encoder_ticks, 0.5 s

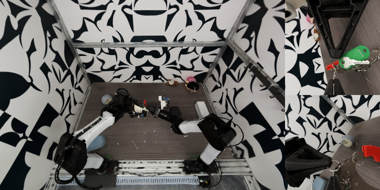R joints 36 100 36 64 -25 49, 324 17 201, 49 87 1, 57 -31 -76, 1. L joints -27 79 56 -11 19 88, 337 70 212, 53 -64 -56, -55 24 -80, 1. Camera -116 62 885, 62 -1 -78, -1 -100 1
2457,3187,2455,2772,1765,2605,1,1738,2950,2681,1925,2262,3046,1

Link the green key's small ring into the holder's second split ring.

2461,3199,2472,2765,1769,2605,0,1734,2949,2680,1926,2260,3044,0
